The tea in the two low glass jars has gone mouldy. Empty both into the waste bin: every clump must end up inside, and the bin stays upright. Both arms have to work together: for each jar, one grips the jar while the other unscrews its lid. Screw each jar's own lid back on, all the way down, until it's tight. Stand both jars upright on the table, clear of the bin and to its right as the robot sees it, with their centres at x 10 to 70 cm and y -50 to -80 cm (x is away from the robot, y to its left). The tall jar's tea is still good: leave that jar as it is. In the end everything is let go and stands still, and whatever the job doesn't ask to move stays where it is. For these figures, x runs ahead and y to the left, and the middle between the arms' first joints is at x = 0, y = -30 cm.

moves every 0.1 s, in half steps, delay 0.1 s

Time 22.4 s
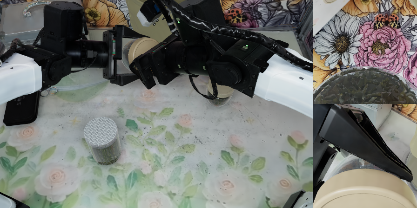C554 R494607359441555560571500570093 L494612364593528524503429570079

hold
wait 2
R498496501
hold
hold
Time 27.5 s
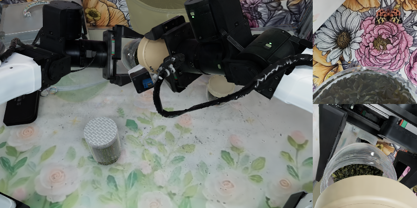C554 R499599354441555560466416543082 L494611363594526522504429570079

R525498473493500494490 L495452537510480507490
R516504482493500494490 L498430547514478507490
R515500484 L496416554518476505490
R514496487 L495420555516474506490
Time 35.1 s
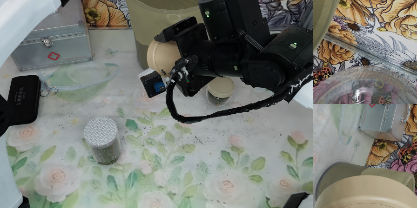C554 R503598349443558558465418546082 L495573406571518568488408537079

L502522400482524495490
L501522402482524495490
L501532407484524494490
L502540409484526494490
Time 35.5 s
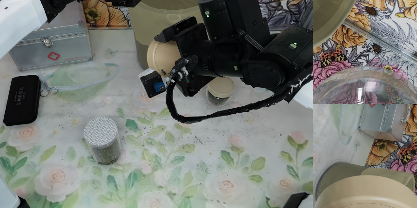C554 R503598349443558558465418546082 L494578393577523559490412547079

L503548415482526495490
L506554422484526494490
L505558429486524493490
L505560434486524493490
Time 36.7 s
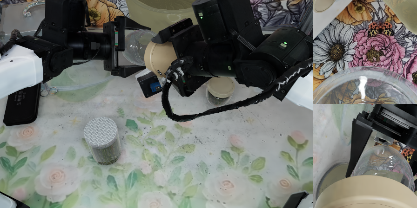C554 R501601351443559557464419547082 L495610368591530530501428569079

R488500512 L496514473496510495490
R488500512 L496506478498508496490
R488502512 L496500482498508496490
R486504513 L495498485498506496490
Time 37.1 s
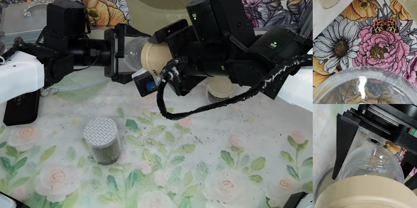C554 R499602353443559558464419546082 L495612366592529527502429570079

R487506515 L495500485497506499490
R487508515 L495502485
R488504512 L494502483
R493502508 L495504485
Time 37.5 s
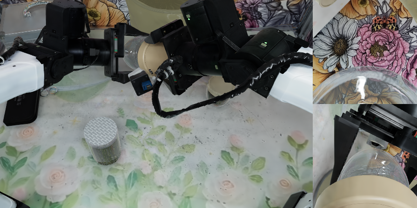C554 R498604355443559558464419546082 L495612366592528526502428569079

R495498504 L497506488
R497496503 L498508492
R497496503 L498510496
R497496503 L499508498
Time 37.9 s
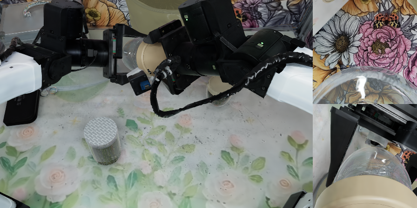C554 R497604355443558558464419546082 L494611364593528524503429570079

hold
hold
hold
hold
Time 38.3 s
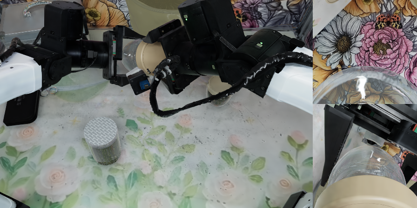C554 R497604355443558558464419546082 L494612364593529524504429571079

R500498500
hold
R500500500
hold
R497502503
R494506505
R491508509
R490510511
R493506508
R493504508
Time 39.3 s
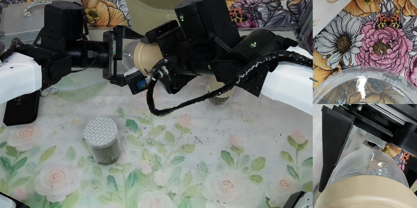C554 R495605357443558558464419546082 L494612364593529524504429571079

R494502507
R493502508
R493504510
R494500507
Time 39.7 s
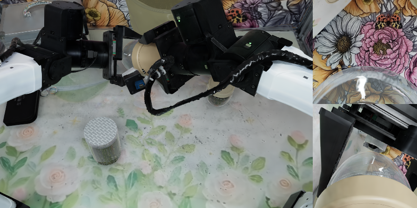C554 R494606357443558557464419546082 L494612364593529524504429571079

R498498505
R499498503
R499496503
R499496503
R499496503
R499496503
R501496502
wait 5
R496500506
R493504508
R490508511501498502490
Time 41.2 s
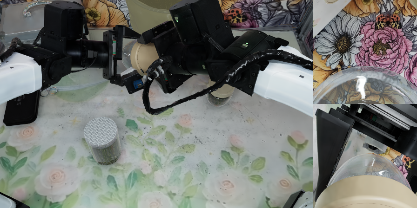C554 R494607358443558558464419546082 L494612364593529524504429570079

R488508512
R486510513
R489508509 L503498497
R494506505507488492490 L503498497
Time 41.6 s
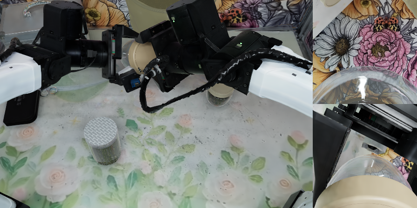C554 R492608360442557558465418546082 L494612365592529526502429571079

R496506502515482484490 L504498494
R496506500487506510490 L506498493
R496506500458534542490 L506498493
R496506500432558567490 L506498493
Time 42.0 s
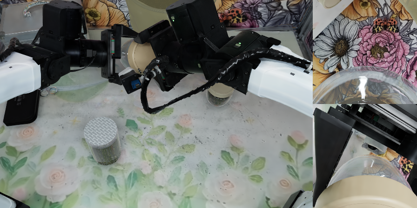C554 R492608360442557558465418546082 L493612365592529527502429571079

R496506500417572582490 L504498494
R496506502436556562490 L504498494
R498506501457536540490 L504498494
R498506501477518522490 L505496496
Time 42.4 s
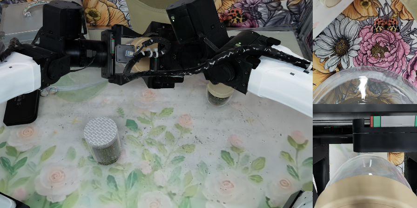C554 R492608360441556558507432573082 L493613365592529526502429571079

R498506501487508510490 L505498496
R498506501494504505490 L505496496
R498506501 L505496496
R498506501 L503496497
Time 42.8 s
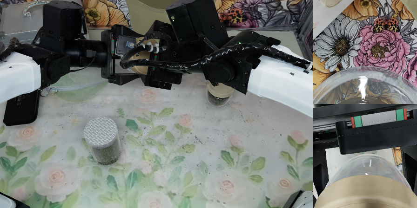C554 R492608360441556558515438577082 L493613365592529526502430571079

R498506501 L503496497
R498506501 L503496497
R498506501 L503496497
R498506501 L503496497
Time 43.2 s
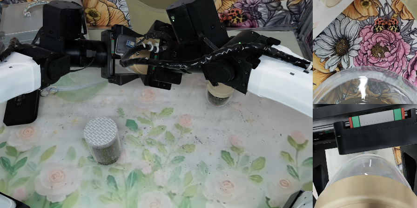C554 R492608360441556557516438577082 L493613365592529526502430571079

R498504501 L503496497
R498504501 L503496497
R498504501472524526490 L503498497
R498504501445548554490 L503496497
R498504501421570576490 L503496497
R497504499409580588490 L503496497
R498504501418572580490 L504496498
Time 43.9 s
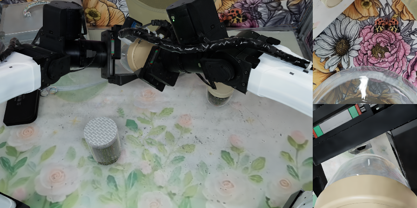C554 R492608360440556557545464582082 L493613365592530526502430572079

R497502499430562568490 L504494498
R499502498454542543490 L504494498
R499502498472526526490 L504494498
R499502498486514513490 L504494498
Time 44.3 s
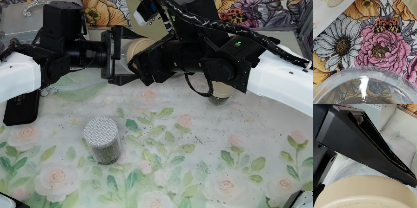C554 R492608361439556557571504571082 L493613365592530525503431572079

R498498501490512511490 L504490500507500497490
R498498501490512511490 L503490503507500497490
R498498501490512511490 L503490501507500497490
R498498501490512511490 L503490503507500497490
R498498501490512511490 L503490501507500497490
R498498501490512511490 L503490501507500497490
R498498501490512511490 L503490503507500497490
R498498501490512511490 L503490503507500497490
R498498501490512511490 L503490501507500497490
R498498501490512511490 L503490501507500497490
R504486509493510510490 L503490503507500497516
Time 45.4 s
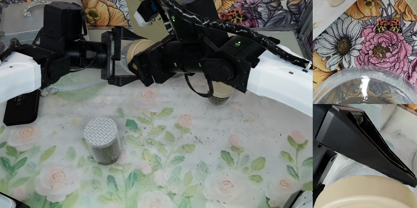C554 R492608360440556556571505571082 L493614365592530525503432573079

R510476517496508506490 L503490503507500497516
R509476516492512510490 L503492503505500497513
R504474514492512512490 L497504499494496501500
R499480507487518519490 L497514497487496501500
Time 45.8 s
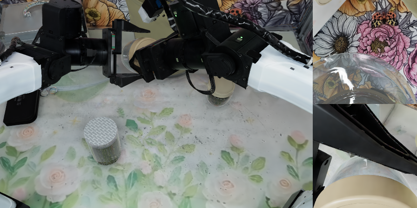C554 R493608362440558555574513566082 L495610364594525523504425566093

R500474504483524525490 L484522512485488507500
R503458501483526530490 L471528529487480510500
R502456499482526533490 L473530528489480509500
R514444487485524529490 L480526523491484509500
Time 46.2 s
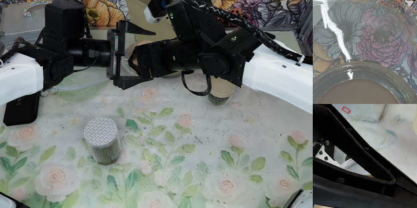C554 R492611363441560555579528554082 L497609362595524519505427568093

R526434475490520527490 L486520517494488507500
R548422460494514520490 L491516513496490506500
R571410449499510518490 L493512510500494504500
R563420455504506514490 L498506505
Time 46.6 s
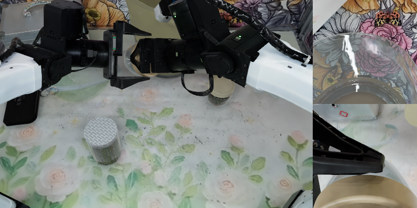C554 R495609361442559555581542541082 L495611364593528524503429571093

R572446465500502500490
R577478476491496486490 L503502497
R594496479485494476490 L502502495
R571480478492492482490 L502502495
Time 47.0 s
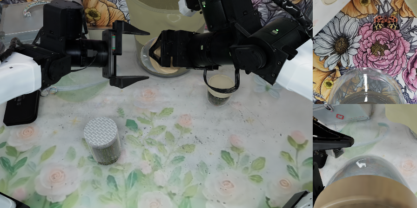C554 R506605359444562555583545534082 L494612365592528526502429570093

R554470451493488481490 L502502495
R549472425490486478490 L502502495
R557472408486486475490 L502502495
R566488408486488474490 L503502497
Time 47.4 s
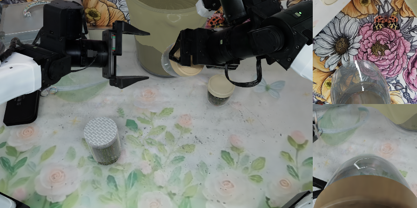C554 R516605356451572549587540529082 L494612365592528525503429570093

R571504410485488472490 L503500497
R573518414483488473490
R573536429485490472490
R573550438485490472490
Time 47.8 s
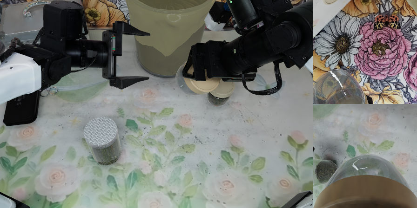C554 R523608347458582539590534527082 L494612364593528525503429570093

R571562443482490471490
R554540455489490476490
R552538460490488478490 L480496496
R554542460490488478490 L461490492
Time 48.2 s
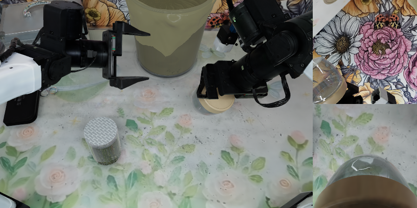C554 R531619342467590529594526523082 L494612364593528524503429570093

R563556455486488475490 L445484486
R553538458490488478490 L454480486
R555534461490488478490 L453480480
R559536466489488476490 L448486478
